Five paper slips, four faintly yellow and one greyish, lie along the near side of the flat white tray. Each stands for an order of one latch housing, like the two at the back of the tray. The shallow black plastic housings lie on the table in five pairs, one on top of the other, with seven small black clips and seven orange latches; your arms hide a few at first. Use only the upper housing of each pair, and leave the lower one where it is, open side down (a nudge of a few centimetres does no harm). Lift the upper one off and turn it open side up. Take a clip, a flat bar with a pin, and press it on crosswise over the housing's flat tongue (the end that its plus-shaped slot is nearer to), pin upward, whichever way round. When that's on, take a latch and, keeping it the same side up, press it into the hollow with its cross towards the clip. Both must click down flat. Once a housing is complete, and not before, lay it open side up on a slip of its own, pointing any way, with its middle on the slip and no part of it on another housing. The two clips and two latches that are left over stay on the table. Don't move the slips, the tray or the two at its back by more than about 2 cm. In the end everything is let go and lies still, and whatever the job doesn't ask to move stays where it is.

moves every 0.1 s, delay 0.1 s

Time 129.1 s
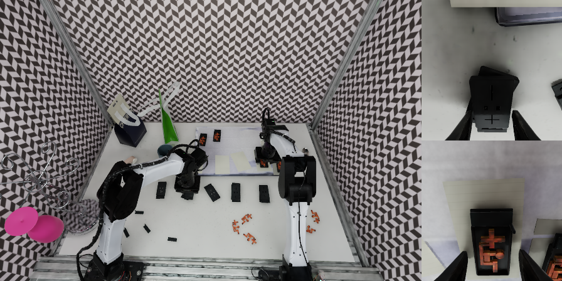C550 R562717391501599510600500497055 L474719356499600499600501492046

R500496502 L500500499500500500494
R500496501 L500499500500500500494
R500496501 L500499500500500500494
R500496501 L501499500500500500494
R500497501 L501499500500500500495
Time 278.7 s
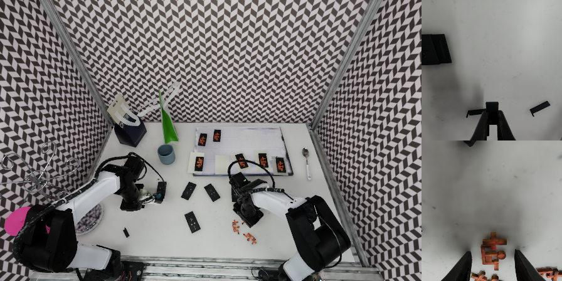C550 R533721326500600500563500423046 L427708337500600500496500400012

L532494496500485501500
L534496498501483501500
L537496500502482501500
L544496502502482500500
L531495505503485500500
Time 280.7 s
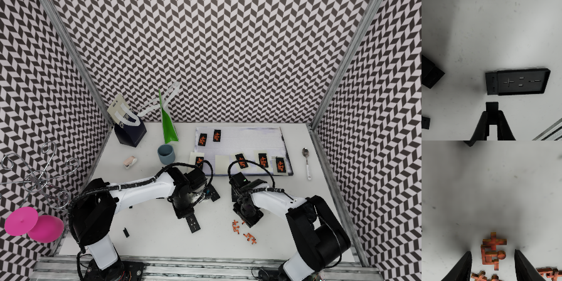C550 R533721326500600500563500423046 L471712331498600498539499408012

L515494504503496499500
L514494504502496499500
L511494503502497499500
L507494503502498499500
L506494502
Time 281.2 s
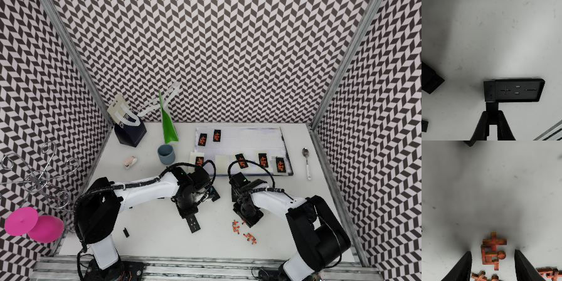C550 R533721326500600500563500423046 L474712331498600498542499409012

L506494502
L506494502
L505494502
L502496501
hold
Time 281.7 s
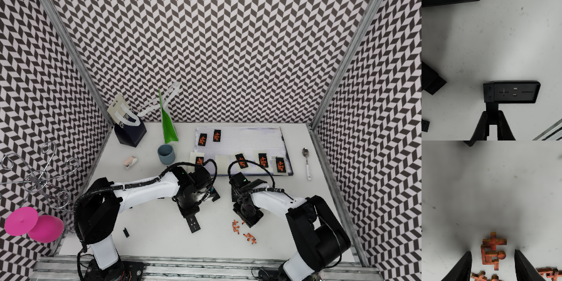C550 R533721326500600500563500423046 L476711332500600499543499410012

hold
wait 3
L498502501
L497505501
L494510502
L492514502501500501500
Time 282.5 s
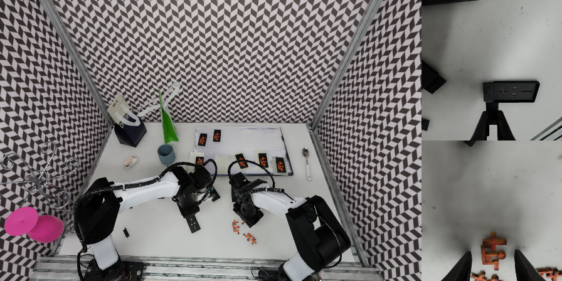C550 R533721326500600500563500423046 L476711332499600499543499410012

L491518502
L494519502
L496518503
L497518502
L495518501
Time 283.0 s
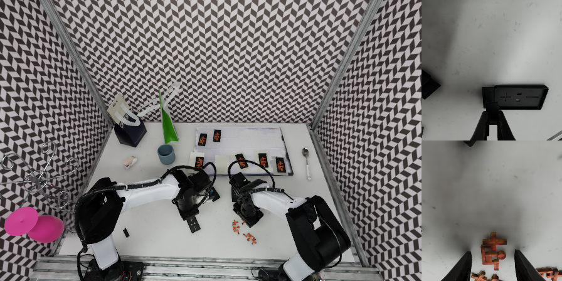C550 R533721326500600500563500423046 L475715331499600500543500410012

L493519499
L492520498
L492521497
L491521496
L489520495
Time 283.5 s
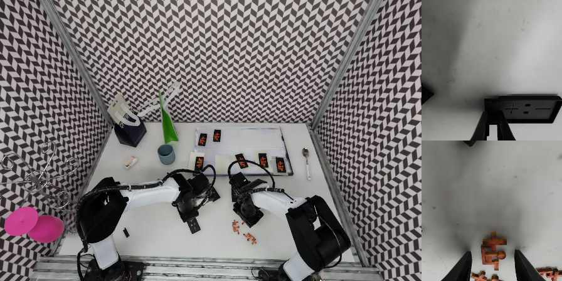C550 R533721326500600500563500423046 L474719331500600502543502410012

L488521494
L487524493498501502500
L486526492497501503500
L486529492497501503500
L486529492496501504500
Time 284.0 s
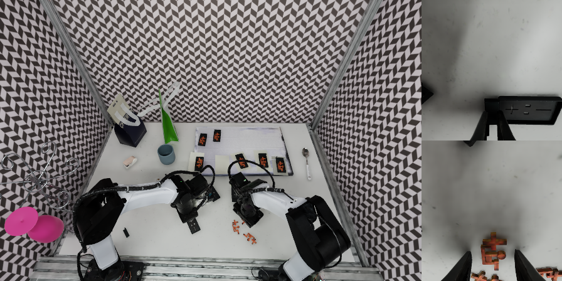C550 R533721326500600500563500423046 L474719331502600503543502410012

L486529492496501504500
L486529492496501505500
L486529492496501505500
L486529492495501505500
L486529492495501505500
L486529492495501505500
L486529492495501505500
L486529492495501505500
L488521493495501505507
L490513494495501505500
L492506496495501505500
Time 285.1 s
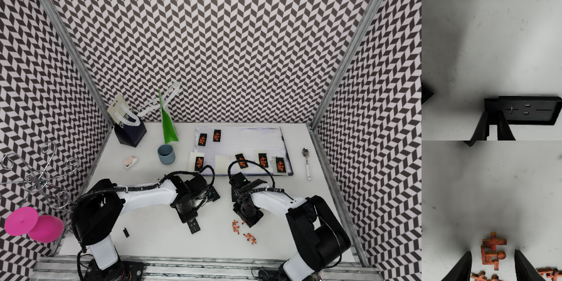C550 R533721326500600500563500423046 L474719331503600504543502410012

L494498497496501505500
R500500499500500500495 L495499498497501504521
R500500499500500500495 L495499498497501503521
R501500499499500500494 L495501500498500502513
R501500499499500500494 L496502500
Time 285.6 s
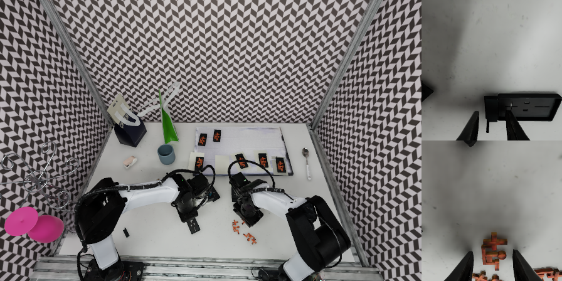C550 R533721326500600500563500422041 L474718331499600501543502410032

R501500499499500500494 L496502501
R500500499499499500494 L497502501
R500500499499499500494 L498502501
R500500499499499500494 L498502500
R500500499499499500494 L499501501
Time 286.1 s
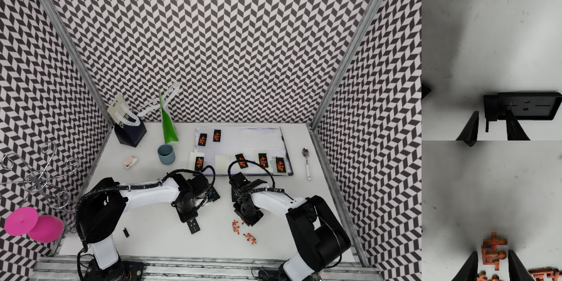C550 R533721326500600500563500422030 L473719331498600500543501410032

R500500499499499500494
R500500499500499500494
R500500498500499500494
R500500498499499500495
R500500499499500499495
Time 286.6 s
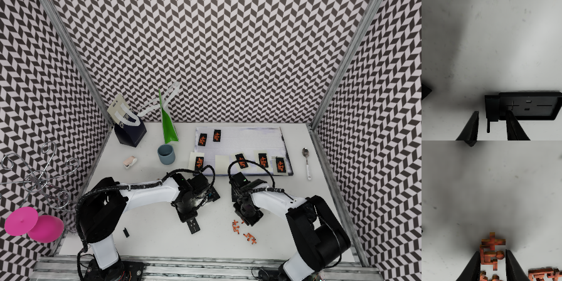C550 R533721326500600500563500422025 L473719331498600500542501409032

R500496499500500500507 L500496500
R500492499 L500492500
R501480499 L500479500
R501468499 L501467500
R497458501500498500500 L496460502
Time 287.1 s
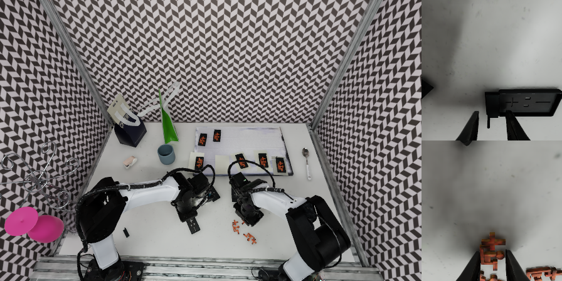C550 R533720325501600498563498422025 L473717331497600500542501409032

R493451504502496501500 L489457502
R486460501502490501500 L474466505
R480471495501484501500 L464476508
R476482493501480500500 L457487510
R475487496501480501500 L455495508
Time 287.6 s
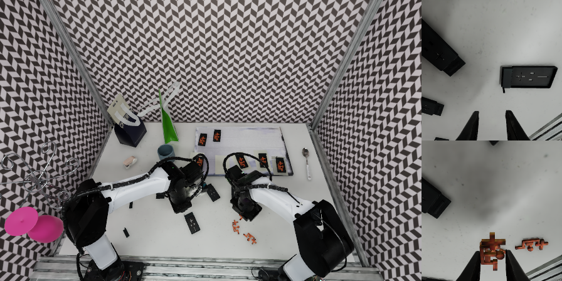C550 R529709326501600498570498428025 L466706336498600501545501410032

R475491499501480501500 L456498507500504500500
R476494501501481501500 L458498509500504499500
R475494501502481501500 L459497510501504498500
R474493501502481501500 L459498512502504498500
R479492503502485502500 L471498507502505498500
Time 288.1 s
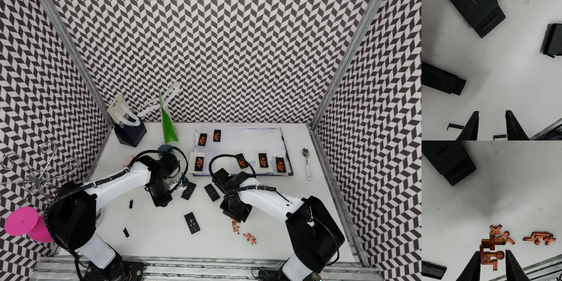C550 R520709324502600497585497447025 L448707341496600498546500411032

R478493503502485502500 L472498508502505498500
R477493503502483502500 L470498510503505498500
R473493502502481502500 L466498511503505498500
R467494501502477502500 L464498512503504498500
R464494501502474502500 L467498512503505498500
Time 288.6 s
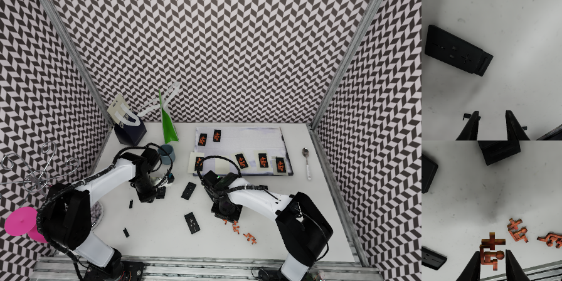C550 R512710323502600497594497465025 L433708346497600497546499411032

R461495500502472502500 L476498509503505498500
R461495499502471502500 L484498506502505498500
R461495499502471502500 L494498502502504498500
R461495499502470502500 L500498501502503498500
R463494500502471502500 L502498500502502498500
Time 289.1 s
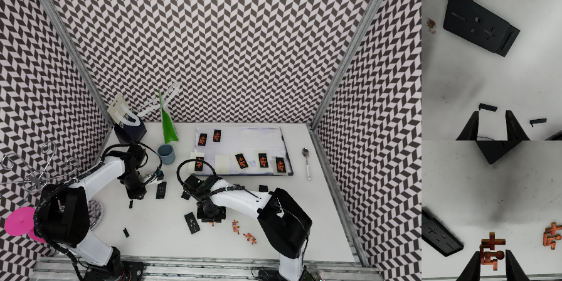C550 R497712323502600498600498498025 L424708350497600498544499410032

R467494500502474502500 L502498500
R473494500501478501500 L502498500
R477493500501481501500 L503498499
R481493500501484501500 L503498499
R484493500501486501500 L502498499
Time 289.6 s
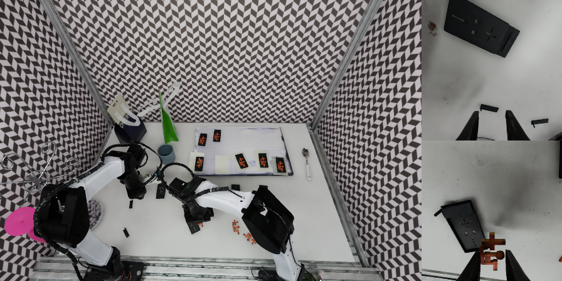C550 R487713322502600498597499526025 L424708350498600499543500410032

R485493500502488501500 L502497499
R486493500502489501500 L501498500
R488493500502492501500
R488493500501492502500
R487493501501492502500
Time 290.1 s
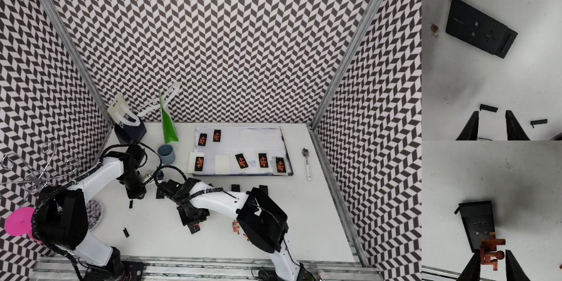C550 R483713322502600498593499537025 L424707350499600500543500410032

R488493501501493502500
R489493501501494502500
R492492500501496502500
R493492500501497502500
R493492500501498502500
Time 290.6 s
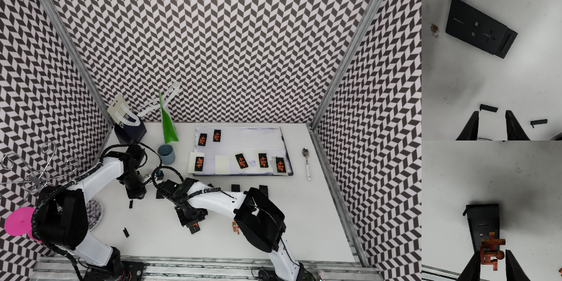C550 R481713322502600498591499541025 L424707350499600500543500410032

R493492501501498502500
R494493501
R496496500
hold
hold
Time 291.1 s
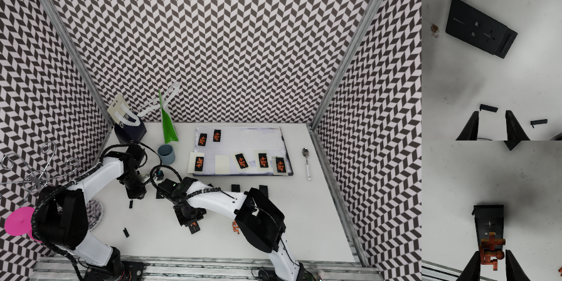C550 R480712322501600499590500543025 L424707350499600500543500410032

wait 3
R500502499
R500504497
R500509495
R500512494
R501513494
R501512497
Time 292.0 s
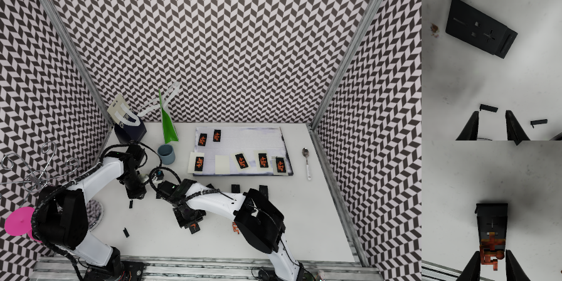C550 R479713321501600499590499544025 L424707350499600500543500410032

R501512499
R502514499
R503515499
R502514499
R502513499
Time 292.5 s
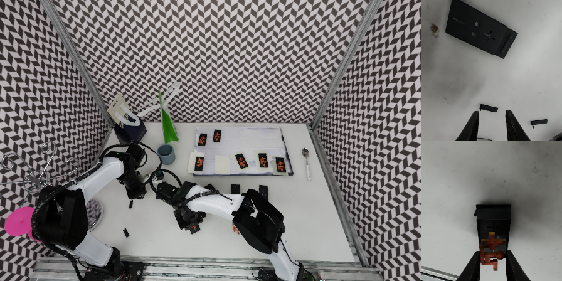C550 R479715320500600500589500545025 L424707350499600500543500410032

R502511499
R503509499
R503508499
R503507499
R503507498
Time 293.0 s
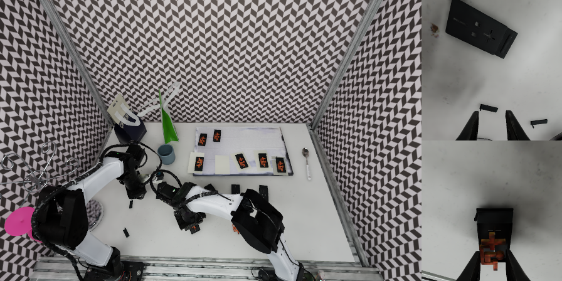C550 R479717321500600500589500545025 L424707350499600500543500410032

R504507498
R503506499
R502504499
hold
hold
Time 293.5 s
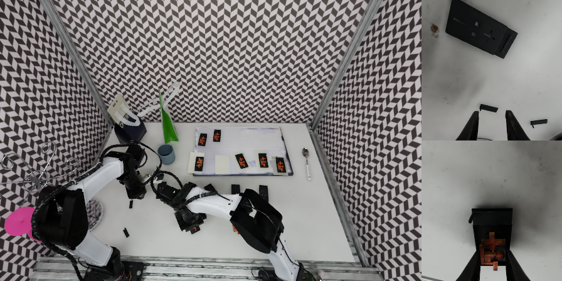C550 R480718320501600499590500544025 L424707350499600500543500410032

hold
hold
R501499500500499500514
R501499500500499500510
R500499500500499500505
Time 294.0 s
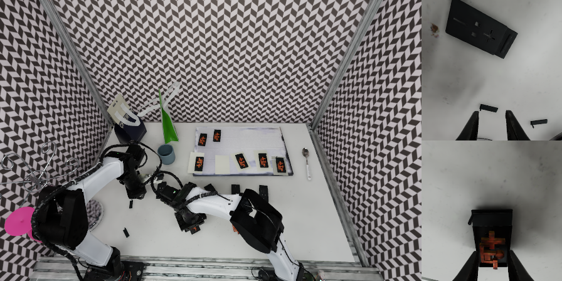C550 R480719320501600499590500543033 L424707350499600500543500410032

hold
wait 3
R500495500
R499491501
R499482501
R497473502
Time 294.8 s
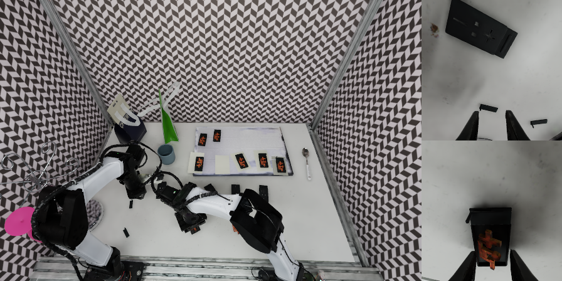C550 R480718320502600499590499543036 L424707350499600500543500410032

R495472503
R497474502
R499481501501500501474
R500485500501500501474
R498486501502500502486
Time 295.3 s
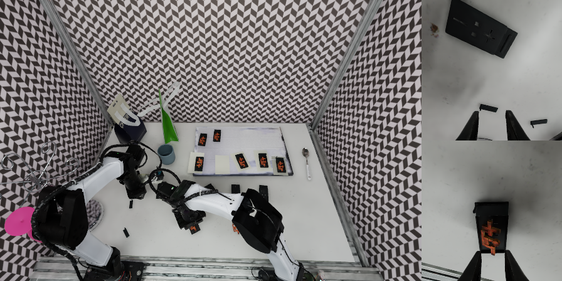C550 R480714320503600498590498543017 L424707350499600500543500410032

R497486502502500503500
R496486502502500503500
R496486503502500503500
R496490503502500503500
R496495502502500503500
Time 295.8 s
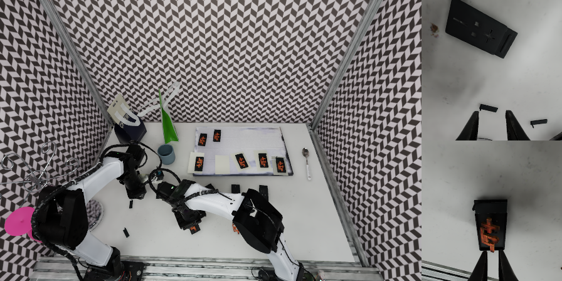C550 R480712320503600498590498543009 L424707350499600500543500410032

R498506501
R499514501
R500519500
R501522500
R500521500
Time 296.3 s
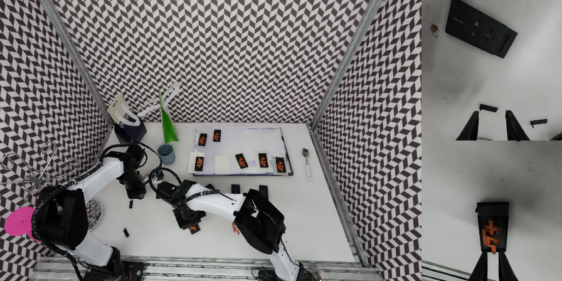C550 R479713320501600499590500543009 L424707350499600500543500410032

R499520500
R501521499
R503524498
R505526497
R505526497
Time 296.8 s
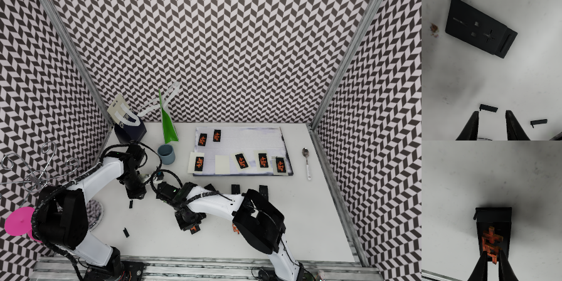C550 R479717320499600500590501543009 L424707350499600500543500410032

R505526498
R505527497
R507529496
R508530496499500497500
R509533495499500497500
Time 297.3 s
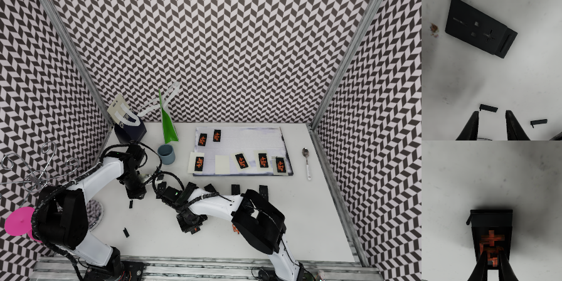C550 R480719320498600501590501543009 L424707350499600500543500410032

R510536495498500496500
R510538494498500495500
R511541494497500494500
R512543494497500494500
R513546493497500494500
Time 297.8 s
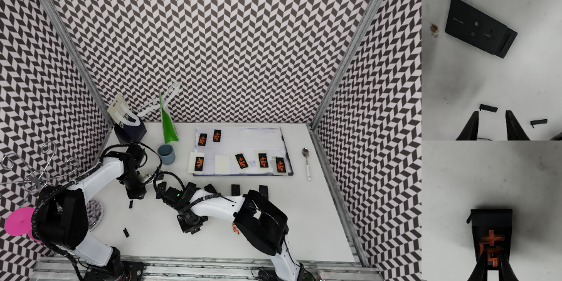C550 R480719320496600502590503543009 L424707350499600500543500410032

R513546493497500494500
R513545493496500493500
R513545493496500492500
R513545493496500492500
R513545493496500492500
R513545493496500492500
R513545493496500492500
R513545493496500492500
R511534494496500492500
R509523495496500492500
R507512497496500492500
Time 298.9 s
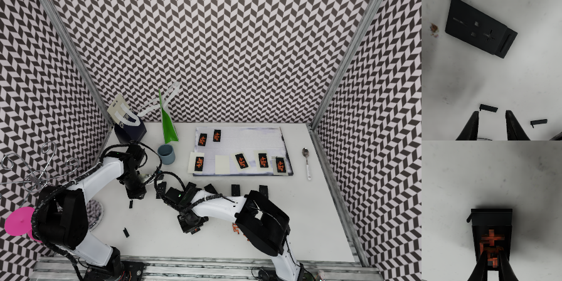C550 R480719320494600503590504543009 L424707350499600500543500410032

R505501498496500492500
R504499498497500494500
R503498499498500495500
R504498498498500495500
R503494499499500496500
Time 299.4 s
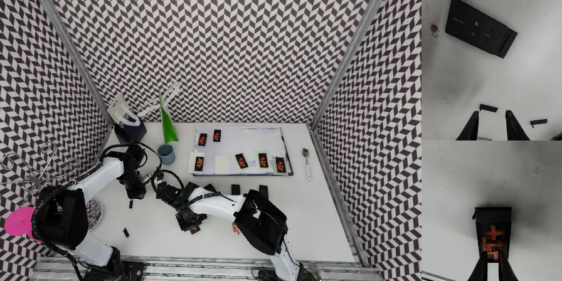C550 R479716320498600501590502543009 L424707350499600500543500410032

R501495500501500498500
R501498501504500499500
R501501500506500501500
R501501501509500503500
R501502502508500503500
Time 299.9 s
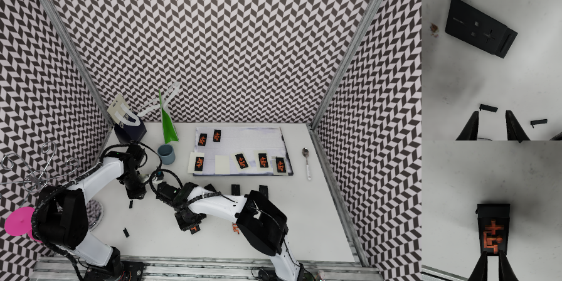C550 R479714320498600504590500545009 L424707350499600500543500410032

R498502504508501504500
R496503505506501503540
R498504504504502502540
R499503503502502501532
R500503502502502501511
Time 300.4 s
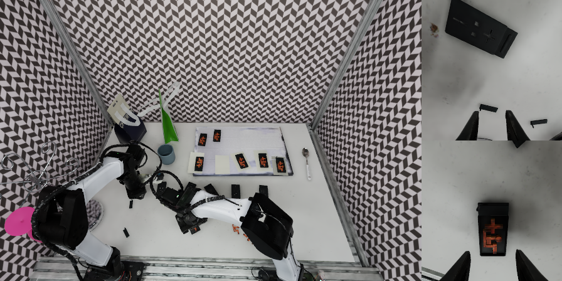C550 R479714320496599510589499545051 L424707350499600500543500410032

R501503501501501500506
R501502500
hold
hold
R500502499
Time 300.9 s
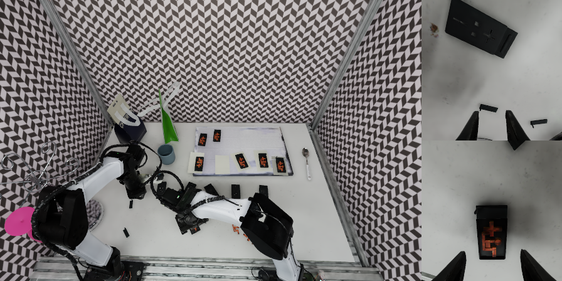C550 R480714321496599511590499544059 L424707350499600500543500410032

R500503499
R501506500
R500509500
R500512500
R500513500
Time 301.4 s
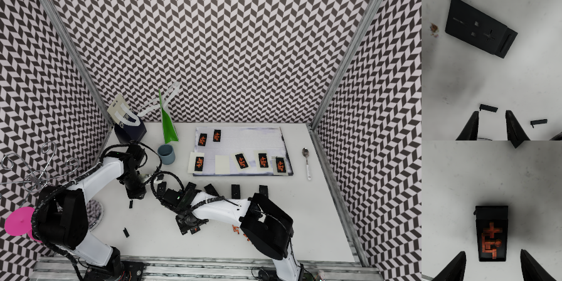C550 R480715321495599511590499544059 L424707350499600500543500410032

R500512500
R500513500
R500514500
R501514500
R502515499
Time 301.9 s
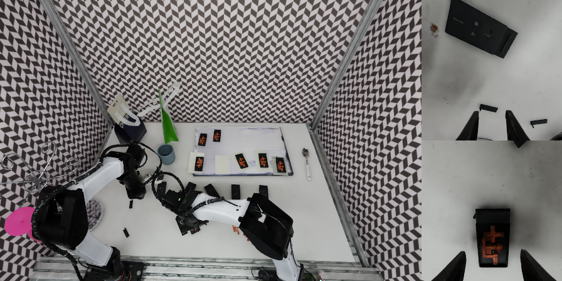C550 R479717321494599512590500544059 L424707350499600500543500410032

R502514499
R502513499
R502512499499500497500
R502511499498500497500
R502511499498500497500
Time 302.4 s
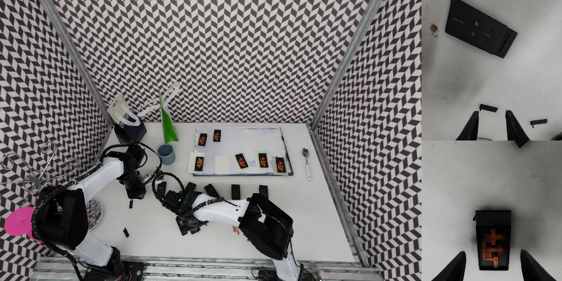C550 R479718321493599513590501544059 L424707350499600500543500410032

R502511498498500497500
R502511498498500497500
R502508499
R501504500
R500500500
hold
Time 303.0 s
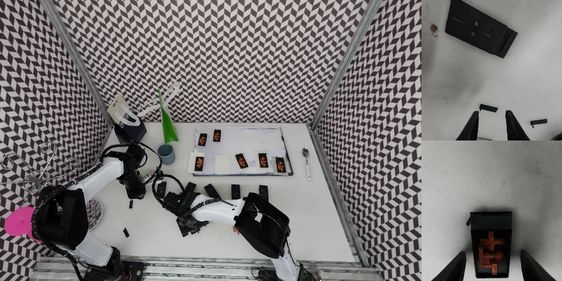C550 R480721321496599511590499544059 L424707350499600500543500410032

hold
R500500500500500500495
R499499500500500500495
R499500500500500500494
R500499500500500500494
R500499500500500500494
R500500500500500500494
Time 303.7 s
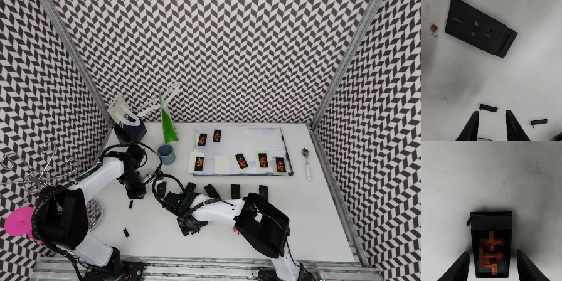C550 R480721321496599511590499544050 L424707350499600500543500410032

R500500500500500500494
R500500500500500500494
R500499500500500500494
R500499500500500500494
R500500500500500500494
